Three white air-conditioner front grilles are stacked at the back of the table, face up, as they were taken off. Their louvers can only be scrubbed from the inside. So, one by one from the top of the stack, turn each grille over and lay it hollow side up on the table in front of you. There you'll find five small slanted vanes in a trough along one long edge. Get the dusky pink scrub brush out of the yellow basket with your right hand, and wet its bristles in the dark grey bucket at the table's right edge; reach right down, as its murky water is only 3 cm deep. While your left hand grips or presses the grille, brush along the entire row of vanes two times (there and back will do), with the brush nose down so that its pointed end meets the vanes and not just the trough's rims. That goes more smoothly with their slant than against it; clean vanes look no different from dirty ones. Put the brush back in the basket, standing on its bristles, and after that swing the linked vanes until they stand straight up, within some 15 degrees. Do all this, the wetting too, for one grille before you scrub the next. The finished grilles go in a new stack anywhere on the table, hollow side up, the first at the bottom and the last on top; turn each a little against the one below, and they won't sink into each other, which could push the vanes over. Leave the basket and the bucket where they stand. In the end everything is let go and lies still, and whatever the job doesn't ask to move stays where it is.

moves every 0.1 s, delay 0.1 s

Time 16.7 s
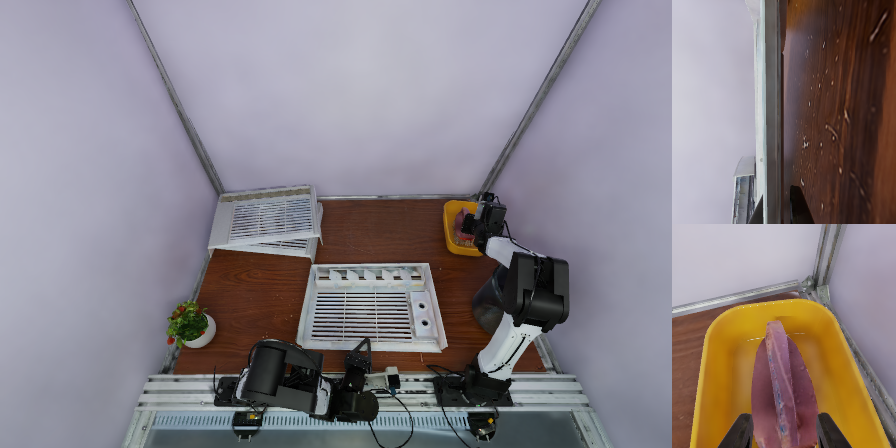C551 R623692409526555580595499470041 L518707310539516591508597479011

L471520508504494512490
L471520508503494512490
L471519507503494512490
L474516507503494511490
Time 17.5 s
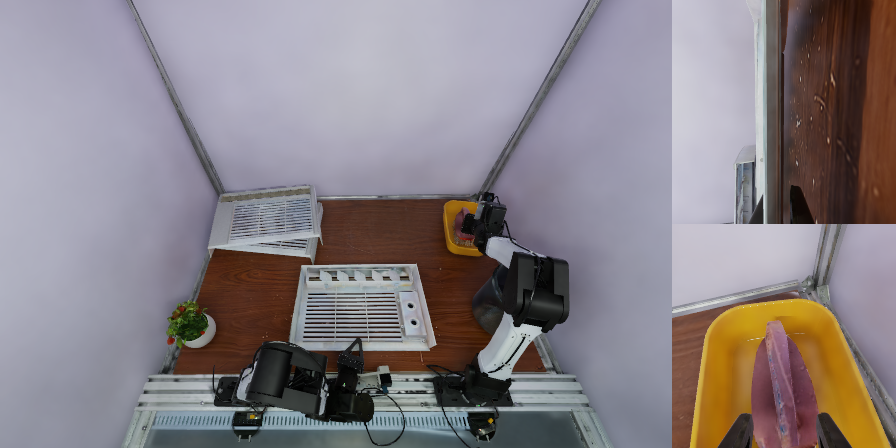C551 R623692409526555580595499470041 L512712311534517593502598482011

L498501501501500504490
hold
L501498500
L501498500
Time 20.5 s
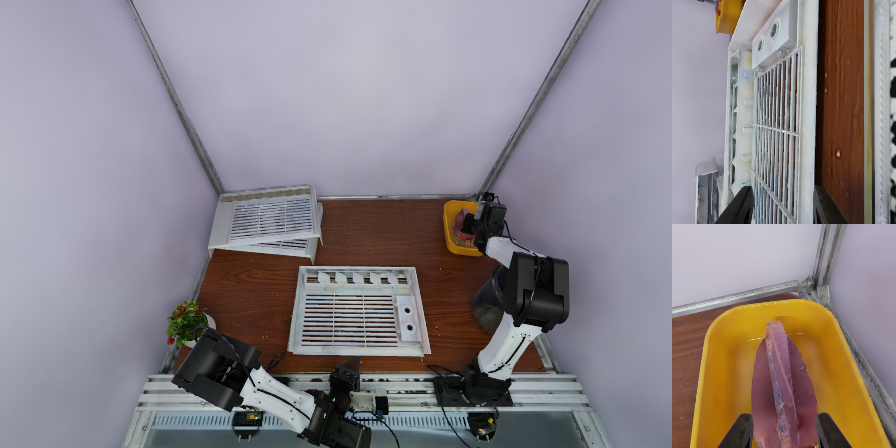C551 R623692409526555580595499470041 L509704294545543578502587451040

L486516500498500512500
L489516498497500510500
L491515498497500510500
L492515498497501509500
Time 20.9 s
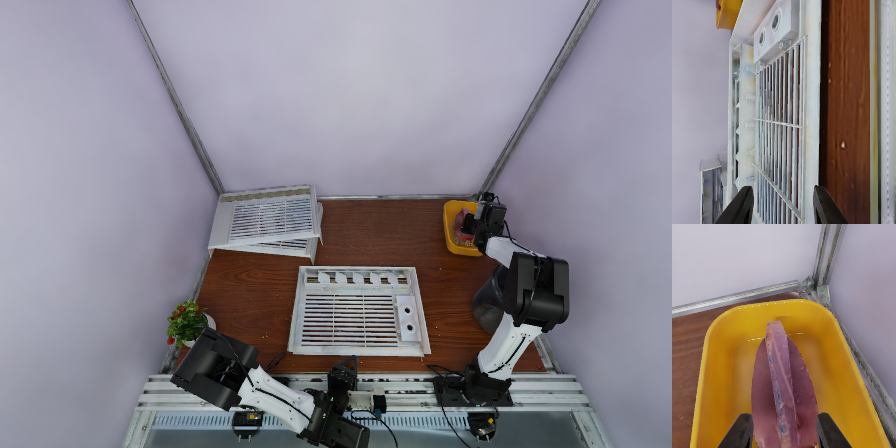C551 R623692409526555580595499470041 L508705295543544579499588452040

L493513497497501508500
L495509498497501506500
L496506498498501504500
L499503499
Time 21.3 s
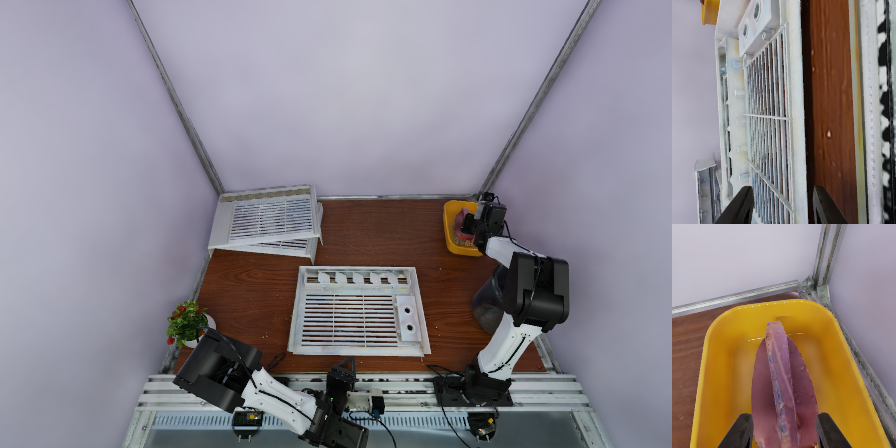C551 R623692409526555580595499470041 L506708294541549577493586449040

hold
hold
hold
hold
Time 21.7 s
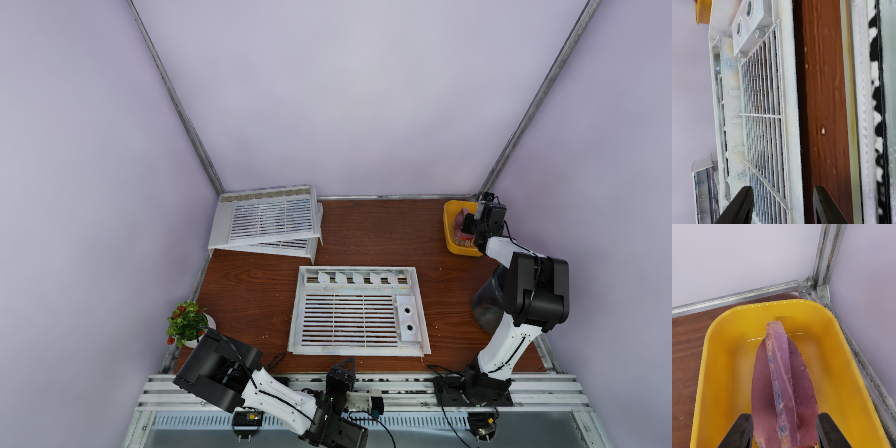C551 R623692409526555580595499470041 L506709294540550577492585449040

L496475503499498493500
L492452505497496487500
L486442510494491481500
L482445514492487480500
L475465520492483484500
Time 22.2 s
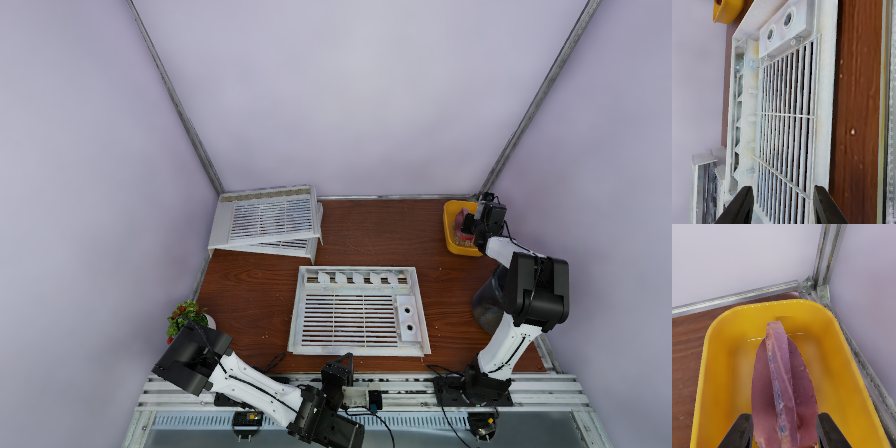C551 R623692409526555580595499470041 L505696294545549575507582443040

L471479523492481488500
L469485525491479488500
L471485523489479486500
L472485521488479485500
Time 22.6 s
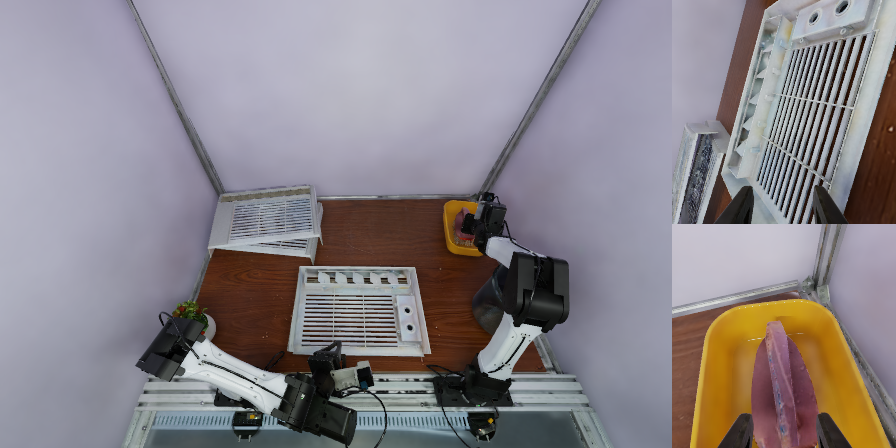C551 R623692409526555580595499470041 L497688301537550579531573439040

L473487520487479484500
L473491520487479485500
L473494519487479485500
L473497519487479485500
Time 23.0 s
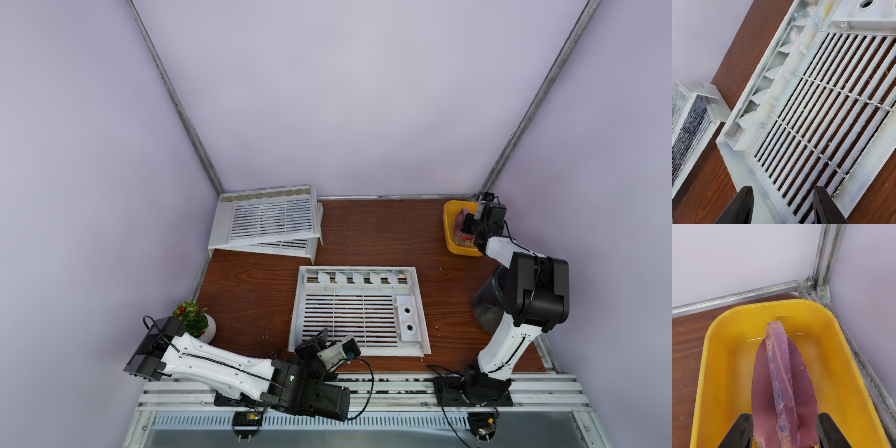C551 R623692409526555580595499470041 L489685308527555579555558440040

L475499518487480485500
L475503517487480485500
L476507516487481485500
L476513516487482485500
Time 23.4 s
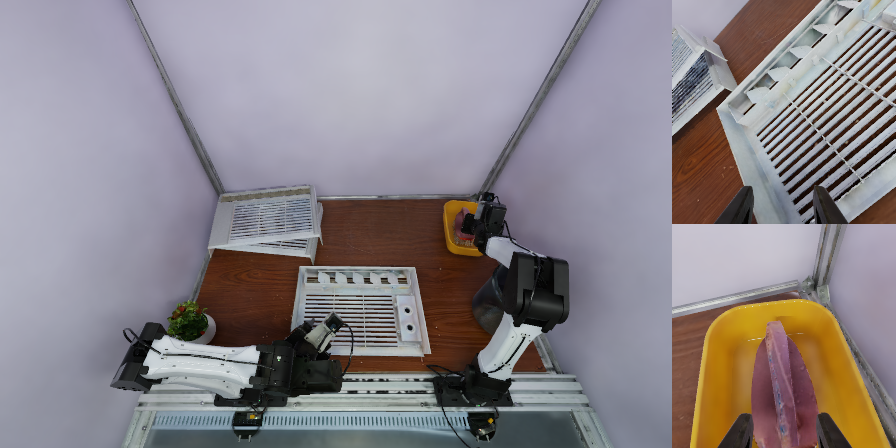C551 R623692409526555580595499470041 L481684315519561577576541449040

L476518515487482486500
L477522515487482486500
L481522514487483485500
L482523514487483484500
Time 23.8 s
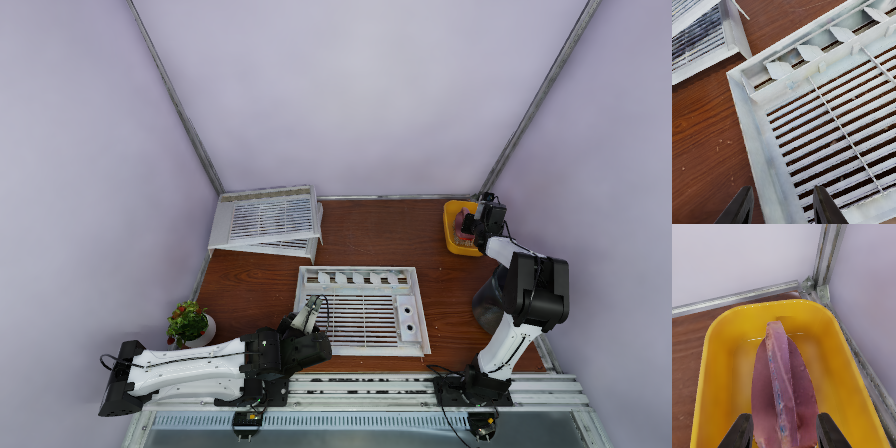C551 R623692409526555580595499470041 L472689321510569572590524464040

L484522514488484483500
L487520513489486484500
L490518511490489485500
L495514509492492487500
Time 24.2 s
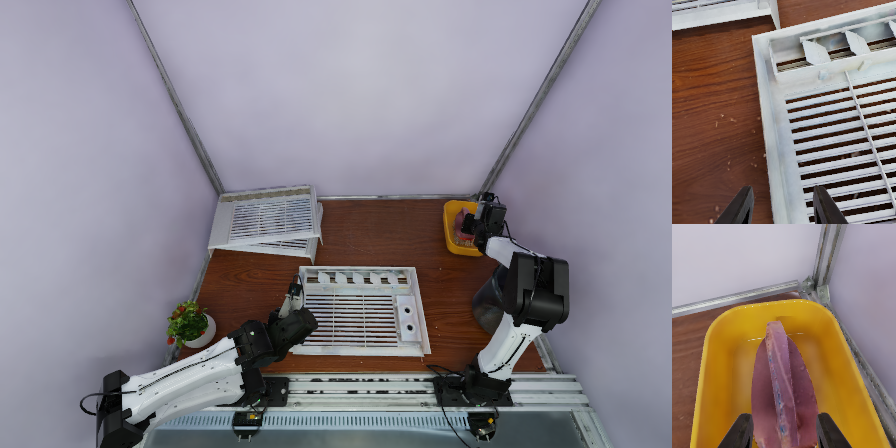C551 R623692409526555580595499470041 L464694326507575566598506483040

L500511505495497491500
L502508504496499493500
L500508504497499494500
L497508506497497494500
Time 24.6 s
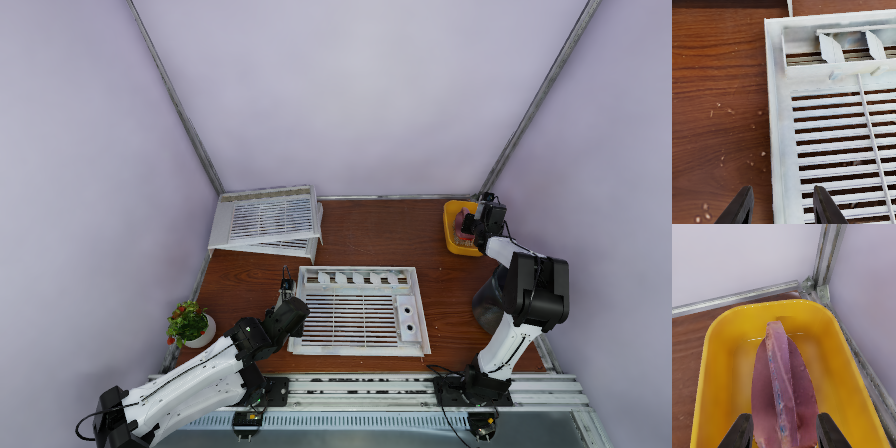C551 R623692409526555580595499470041 L463696328508578562599497490040

L497509505497497495500
L498508505497498495500
L498508505498498495500
L498508504498498496500
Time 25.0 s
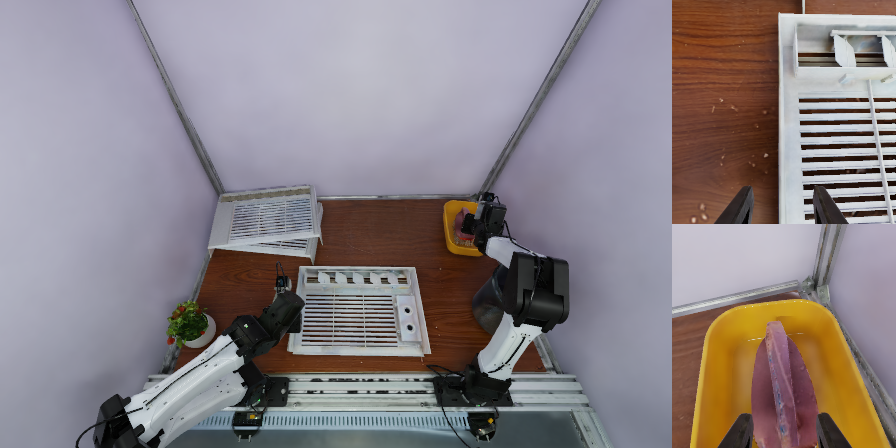C551 R623692409526555580595499470041 L461698330508580559600492496040

L500507503499500497500
L501505502
L501504501
L501503501
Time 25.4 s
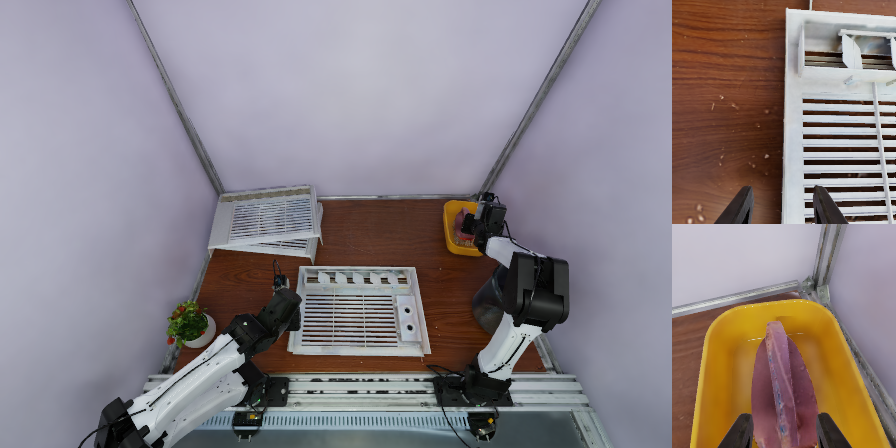C551 R623692409526555580595499470041 L461699330509581558600490498040

L501503501
L501503501
L500502501
L500500502
